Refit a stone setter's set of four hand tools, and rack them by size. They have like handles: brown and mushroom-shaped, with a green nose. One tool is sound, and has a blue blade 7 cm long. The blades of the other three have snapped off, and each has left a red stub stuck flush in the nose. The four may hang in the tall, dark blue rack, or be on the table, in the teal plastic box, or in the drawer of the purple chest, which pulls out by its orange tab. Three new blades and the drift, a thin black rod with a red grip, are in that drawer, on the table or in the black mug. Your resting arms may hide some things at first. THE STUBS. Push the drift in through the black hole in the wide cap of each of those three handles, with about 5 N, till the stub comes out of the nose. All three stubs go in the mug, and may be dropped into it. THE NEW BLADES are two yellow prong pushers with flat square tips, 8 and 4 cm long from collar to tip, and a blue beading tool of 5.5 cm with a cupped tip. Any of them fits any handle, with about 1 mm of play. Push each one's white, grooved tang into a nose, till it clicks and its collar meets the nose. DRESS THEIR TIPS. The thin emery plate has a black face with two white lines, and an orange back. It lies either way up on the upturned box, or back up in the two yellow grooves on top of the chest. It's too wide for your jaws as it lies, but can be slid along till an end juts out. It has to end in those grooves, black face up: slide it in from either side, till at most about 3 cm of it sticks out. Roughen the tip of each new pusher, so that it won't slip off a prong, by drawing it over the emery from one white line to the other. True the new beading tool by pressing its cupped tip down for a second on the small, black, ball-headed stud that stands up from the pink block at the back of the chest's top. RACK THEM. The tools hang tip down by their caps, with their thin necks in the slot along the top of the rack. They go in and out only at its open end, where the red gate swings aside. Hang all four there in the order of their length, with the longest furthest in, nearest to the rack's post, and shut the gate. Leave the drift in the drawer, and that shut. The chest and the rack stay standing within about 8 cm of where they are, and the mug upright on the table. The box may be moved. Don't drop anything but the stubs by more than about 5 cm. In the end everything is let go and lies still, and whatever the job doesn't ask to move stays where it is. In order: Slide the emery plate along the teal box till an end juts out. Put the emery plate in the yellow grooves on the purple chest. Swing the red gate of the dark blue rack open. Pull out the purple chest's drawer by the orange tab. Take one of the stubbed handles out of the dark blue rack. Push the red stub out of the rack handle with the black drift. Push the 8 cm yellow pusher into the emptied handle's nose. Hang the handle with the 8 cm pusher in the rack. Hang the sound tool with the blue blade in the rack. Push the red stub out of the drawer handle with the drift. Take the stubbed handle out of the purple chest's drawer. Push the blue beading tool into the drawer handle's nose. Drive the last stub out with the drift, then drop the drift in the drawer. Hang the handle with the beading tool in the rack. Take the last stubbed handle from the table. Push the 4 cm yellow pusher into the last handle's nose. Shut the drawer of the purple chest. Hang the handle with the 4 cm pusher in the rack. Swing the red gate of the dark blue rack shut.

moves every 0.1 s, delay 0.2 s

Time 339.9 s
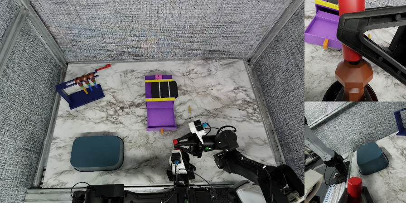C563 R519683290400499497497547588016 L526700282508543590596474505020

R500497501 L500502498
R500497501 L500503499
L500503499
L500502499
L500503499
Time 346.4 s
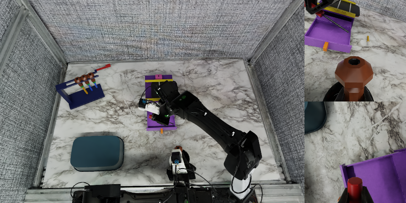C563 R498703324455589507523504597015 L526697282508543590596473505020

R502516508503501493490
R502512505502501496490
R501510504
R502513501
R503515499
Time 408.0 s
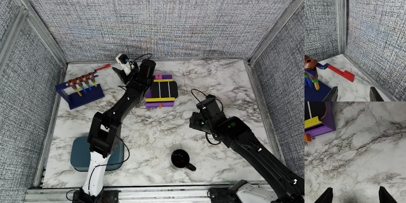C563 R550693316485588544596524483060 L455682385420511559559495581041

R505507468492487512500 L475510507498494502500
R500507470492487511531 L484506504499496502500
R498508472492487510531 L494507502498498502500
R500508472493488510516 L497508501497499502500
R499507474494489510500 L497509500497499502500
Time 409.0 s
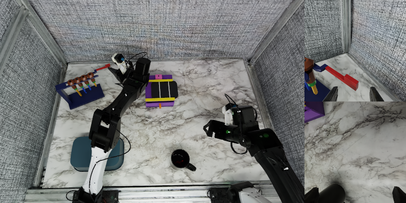C563 R565693306473589537594533488093 L448686387417511555555498584041

R492505480496492509500 L498501498
R489505482496492509500 L499499498
R486505484496492508500 L499499498
R485504486496493508500 L499499498
R485504487497493508500 L499499498
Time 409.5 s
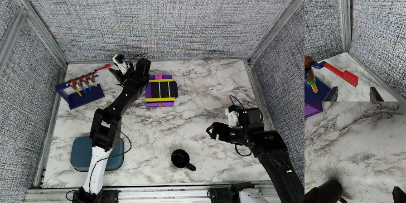C563 R567693304471589535593535490093 L448687387417512554555500584041

R485503488497494508500
R487502489497495507500
R489500493498496506500
R492499496499497505500
R495500497500498503500
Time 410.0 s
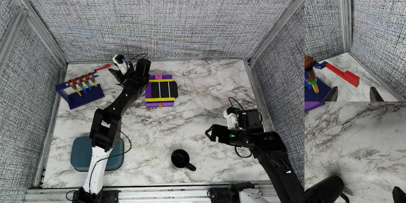C563 R565694301466589532592538492093 L448687387416511554554500584041

R498500499
hold
hold
hold
hold
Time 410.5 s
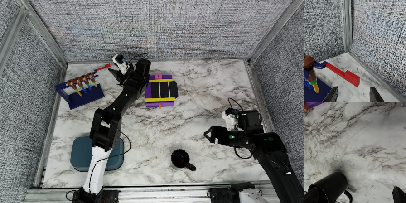C563 R564694300463588530591541494093 L448687387416511554554501584041

L494500502
L488501504
L484500506
L483497508
L485494509503500498500
L492493508503501498500
L495495508502502498500
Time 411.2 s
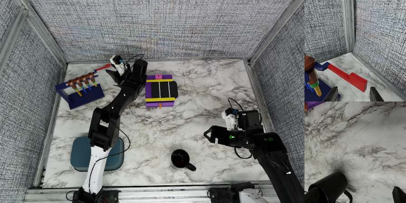C563 R564694300463588530591541494093 L442689387415511551552503585041

L495495508502502498500
L493496509502502498500
L491496509503502498500
L493496509503502498500
L495497508502502499500
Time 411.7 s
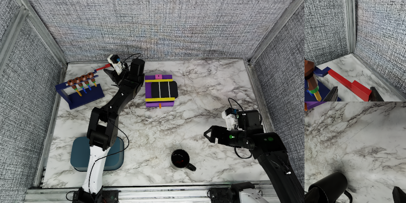C563 R564694300463588531591541494093 L440689388415511551552503586041

L498498506
L499499506
L499500505
L499500505
L499500504
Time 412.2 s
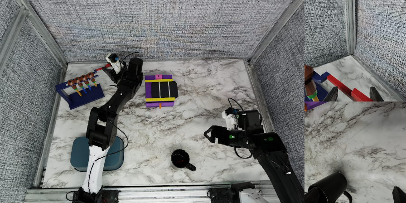C563 R564694300463588531591541494093 L439688389415511551552502585041

L499501503
L500501502
hold
hold
hold
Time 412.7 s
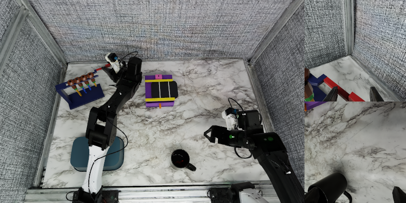C563 R564694300463588531591541494093 L439688390416511553553501585041

L502500493
L504499486501501499500
L505498479
L505486476504500498500
L503473476507499497500
L502470476509498497500
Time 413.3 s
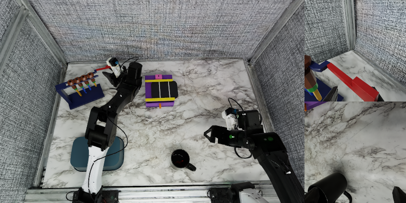C563 R564694300463588531591541494093 L438695386416514553554508584042

L501473475509498497500
L499476474508498498500
L496478474508498498500
L495479475507498498500
L492478477508498498500
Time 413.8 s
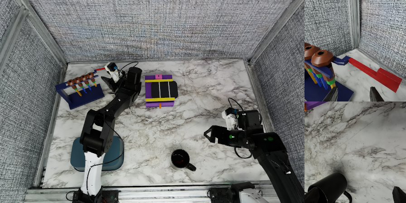C563 R564694300463588531591541494093 L438693377417514553555507583042

L491477480508498498500
L493478485508498498500
L494479488507498499500
L494480489506498499500
L493482488505498499500
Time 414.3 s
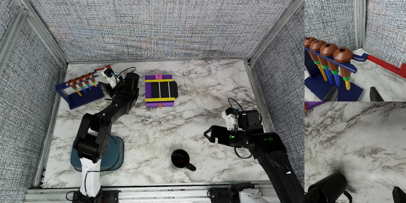C563 R564694300463588531591541494093 L435693371417514554555504584042

L493481490505498499500
L492481490505498499500
L491481490505498499500
L491482490505499499500
L493482493505499499500
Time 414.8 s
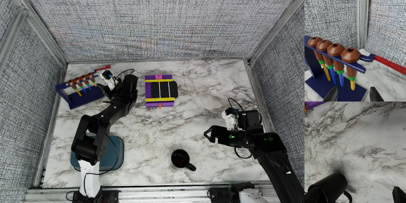C563 R564694300463588531591541494093 L433693368416513553554504584042

L496482495504499499500
L498482497504499499500
L499483497504500499500
L499483497504500499500
L499483497504500499500
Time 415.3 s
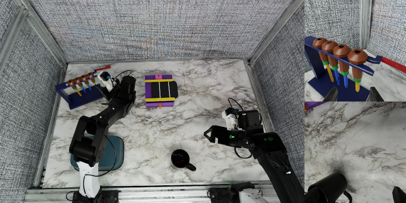C563 R564694300463588531591541494093 L432692367416513553554504584042

L499485498503499499500
L499491499
L499498500
hold
hold
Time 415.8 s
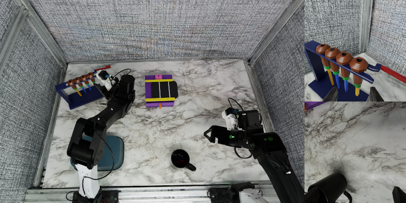C563 R564694300463588531591541494093 L432688366416512553554501584042

hold
hold
hold
hold
hold
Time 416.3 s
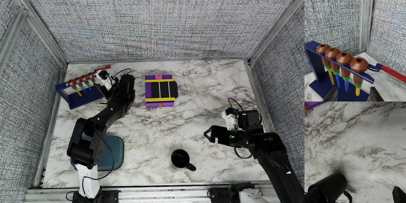C563 R564694300463588531591541494093 L432688366416512553554501584042

hold
hold
L514500495
L529499490
L538498487500501500500
L543500500500501501518
